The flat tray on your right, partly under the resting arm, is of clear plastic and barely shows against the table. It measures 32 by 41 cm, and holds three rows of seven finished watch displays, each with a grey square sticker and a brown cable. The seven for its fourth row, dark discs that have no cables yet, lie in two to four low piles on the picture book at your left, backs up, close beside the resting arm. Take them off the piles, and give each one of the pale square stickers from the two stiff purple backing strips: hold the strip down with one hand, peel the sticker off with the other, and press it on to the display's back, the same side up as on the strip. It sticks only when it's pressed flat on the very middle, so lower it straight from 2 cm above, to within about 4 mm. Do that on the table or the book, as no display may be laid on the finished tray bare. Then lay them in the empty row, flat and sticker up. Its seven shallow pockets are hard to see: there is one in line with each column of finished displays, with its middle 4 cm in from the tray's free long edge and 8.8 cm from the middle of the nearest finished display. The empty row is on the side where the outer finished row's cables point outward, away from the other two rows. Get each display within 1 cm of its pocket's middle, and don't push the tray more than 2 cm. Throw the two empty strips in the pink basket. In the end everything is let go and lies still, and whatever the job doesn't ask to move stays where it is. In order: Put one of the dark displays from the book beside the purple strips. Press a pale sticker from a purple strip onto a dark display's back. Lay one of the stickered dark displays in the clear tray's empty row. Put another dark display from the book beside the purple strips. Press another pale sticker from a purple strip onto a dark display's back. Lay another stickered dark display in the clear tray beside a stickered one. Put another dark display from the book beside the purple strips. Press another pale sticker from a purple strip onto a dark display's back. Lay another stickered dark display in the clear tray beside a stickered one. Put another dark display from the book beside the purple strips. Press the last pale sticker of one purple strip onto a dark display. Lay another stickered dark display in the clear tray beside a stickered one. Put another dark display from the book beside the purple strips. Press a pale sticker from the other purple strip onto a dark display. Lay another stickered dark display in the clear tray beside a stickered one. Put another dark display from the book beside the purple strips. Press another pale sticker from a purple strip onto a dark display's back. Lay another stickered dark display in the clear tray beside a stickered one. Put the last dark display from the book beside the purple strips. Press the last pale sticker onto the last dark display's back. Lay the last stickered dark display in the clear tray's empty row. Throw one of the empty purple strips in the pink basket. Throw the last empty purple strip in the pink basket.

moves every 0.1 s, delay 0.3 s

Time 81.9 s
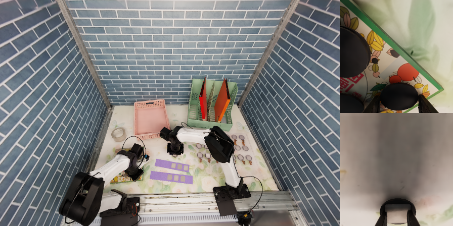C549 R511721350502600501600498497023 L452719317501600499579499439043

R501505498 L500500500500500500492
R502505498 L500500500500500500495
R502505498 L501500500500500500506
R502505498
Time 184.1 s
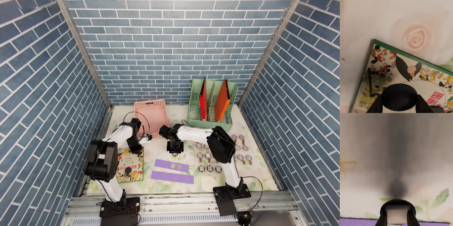C549 R510715350503600500600497496023 L449709352501600499554498416038

R502504499
R501504499
R501504499
R501504499
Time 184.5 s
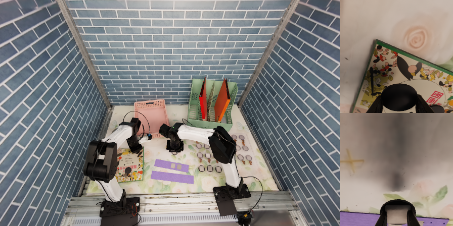C549 R510713351502600501600498496023 L449709353501600499554499416038

R501504499
R501504499
R501504499
R501504499
R514503496 L513501500500498500500
R526503492 L526501499500496500500
R538500490 L538501499500493500500
R538489494503499504500 L544502499500491500500
R535484498504499507500 L544504499499489501500
R534486497504498507500 L542506499498487501500
R535490496504497505500 L542506498497487501500
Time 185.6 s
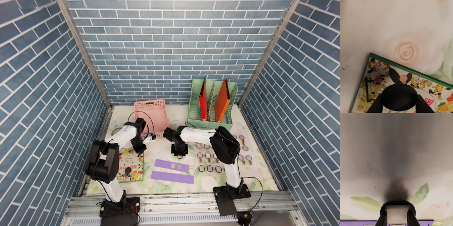C549 R521717346508600497600492496023 L457708353502600501554500416038

R536493494503497504500 L541506497498486501500
R522493498503497504500 L526506497498489501500
R523493499503497504500 L527506497498489502500
R526494498503497504500 L530506497497489502500
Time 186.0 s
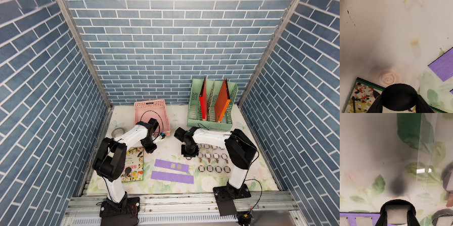C549 R534715343505600498600494495023 L472708353502600501560500420038

R537495493503498503500 L538507499498488502500
R525494496503498503500 L528507497498491502500
R524494497503497504500 L527507496498490502500
R528495496503497503500 L529507496497489503500
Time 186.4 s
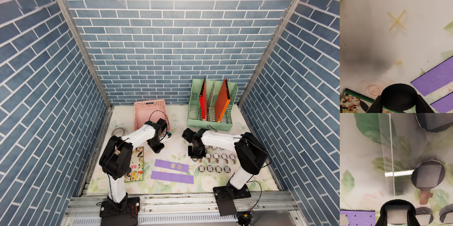C549 R545714341505600498600495496023 L483707353503600501566499425038

R539496492502497502500 L537507498498489503500
R526495495502497502500 L528508496498492503500
R527495494501496502500 L526512495498491503500
R531497492501496501500 L525514496498490503500
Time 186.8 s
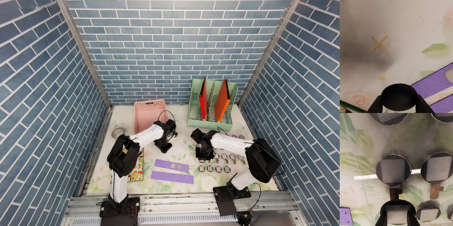C549 R555714339503600499600497495023 L495707353503600501571499429038

R542497488501497501500 L533517499498489503500
R529496490501496501500 L523515498498491503500
R528497490500495501500 L513521496498493503500
R531498490500494500500 L501527497498494504500
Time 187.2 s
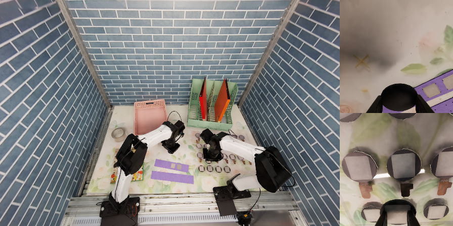C549 R566713337502600500600498494023 L505709353503600501575498434038

R541499487500496500500 L499535499499494504500
R528498489500494500500 L497532499499496504500
R528498489500493500500 L495528499499497504500
R531498489500492500500 L495521500500498503500
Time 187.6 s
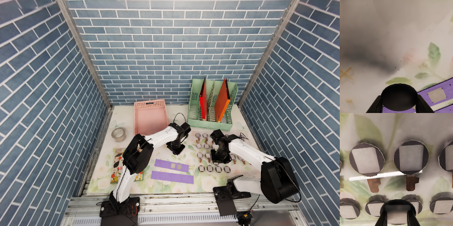C549 R577713334502600500600498493023 L512712352503600500577498437038

R540498487500495501500 L496519500500498503500
R527498490500493501500 L495519499499498503500
R526500489500491501500 L494517499499498503500
R527501489500491501500 L494516498499498504500
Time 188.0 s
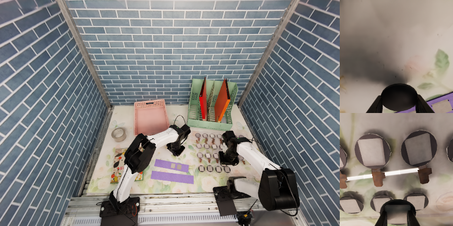C549 R588712332502600500600498492023 L512716352503600500579498438038

R532501488501494500500 L494516497499498504500
R526500491501492500500 L494515497499498504500
R516506494501491500500 L493515497499498504500
R510511497501492500500 L494513497498499504500
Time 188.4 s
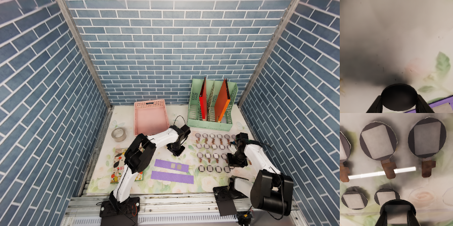C549 R598712328501600499600499491023 L512717352504600501579498438038

R507514499502493500500 L496508499
R506513502502495499500 L498502501
R507510504503497499500 L499499502
R506509505503497499500 L500498502
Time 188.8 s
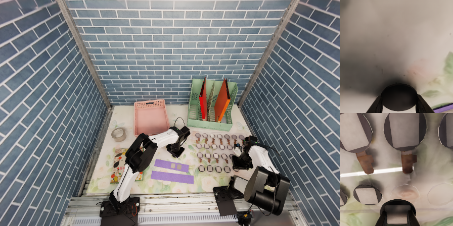C549 R604714325500600498600500495023 L511721351501600498580498439038

R506507504503498499500 L500498502
R504507504503498499500 L500498502
R503508504503499499500 L500498503
R502507504503499499500 L500499502
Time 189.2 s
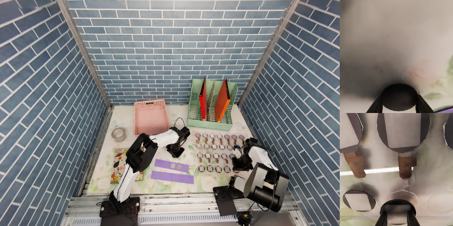C549 R605717325500600498600500498023 L511721351501600498580498440038

R502505503 L501499501
R502502504503499499500 L502499501
R502501503
R502501503
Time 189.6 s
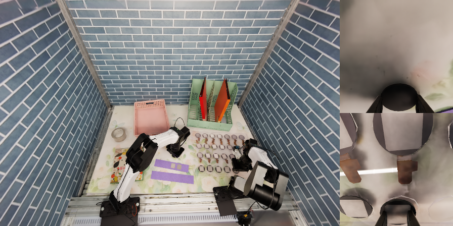C549 R605719325500600498600500498023 L510721351500600499580499440038

R501501502 L502499500
R501500502
hold
R501499502
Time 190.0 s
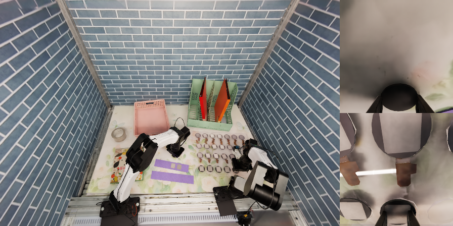C549 R606720325501600499600499499023 L511721352500600499580500440038

hold
hold
hold
hold
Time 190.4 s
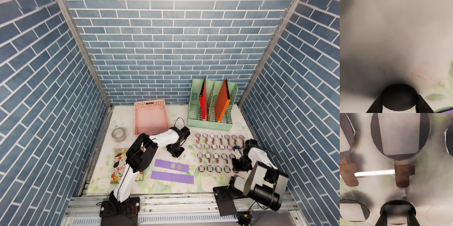C549 R606720326501600500600499499023 L511721352500600500580500440038

R499500500500500500514 L500500500500500499514
R499500500500500500513 L500500500500500500509
R499500500500500500508
hold
hold
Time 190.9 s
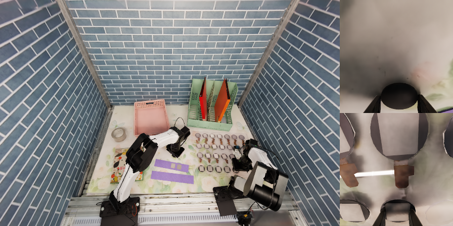C549 R606720326501600501600499499031 L511721352500600500580500440046

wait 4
R498488500 L500493500
R496475500500501501500 L500487500
R482474501 L499483499
R468478503500502501500 L497481497
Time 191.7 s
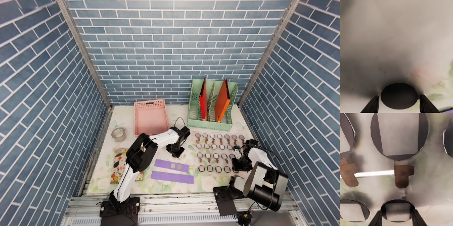C549 R606720326501600501600499499035 L511721352500600500580500440048

R458488499498503502500 L495480495
R456493497497507502500 L485481489499498497500
R458495498497510501500 L477481485500495493500
R458496499498511501500 L471483479499494491500
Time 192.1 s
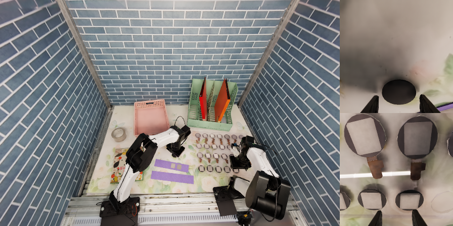C549 R600714327502600503600498503035 L511719352500600499580500440048

R459496501499512501500 L468486480500492489495
R459496503500513500500 L468492481500491488495
R459495506501513500500 L468495479500491488492
R472494509502512500500 L481495487500494490492
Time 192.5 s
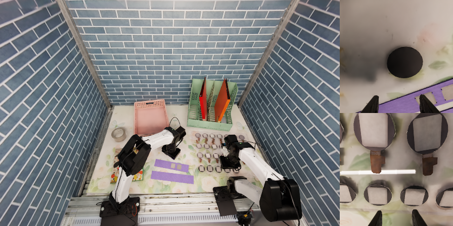C549 R585713326500600501600500505035 L503716346503600497582496442046

R470495512503512501500 L486498490501495490492
R465494512504510501500 L488502491501495490492
R456495512503507501500 L480506485500494490492
R453495513504508501500 L486505490500496492492
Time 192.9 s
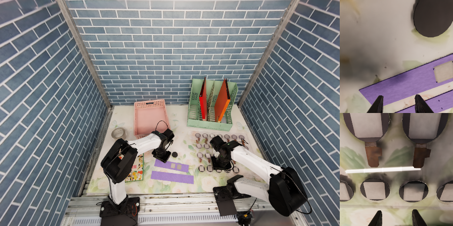C549 R573713325500600498600499500035 L492715339511599495586488450036

R453495514504509501500 L496505496502498494492
R452495513504508502500 L504506501502500495492
R451495513504508502500 L504506500502501496492
R451496512504508502500 L502506498501501498492
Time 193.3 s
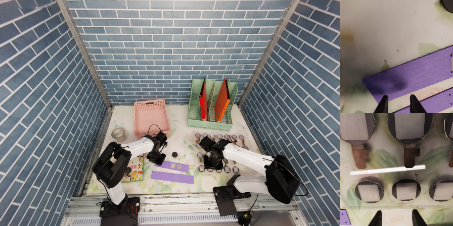C549 R561713325501600498600499497035 L486718335517598494588482456024

R451496511504507502500 L500507497500501499492
R451497511504507501500 L499508496499501499494
R451497510503506501500 L498509495499501499495
R452497510503506501500 L498510494498501500495
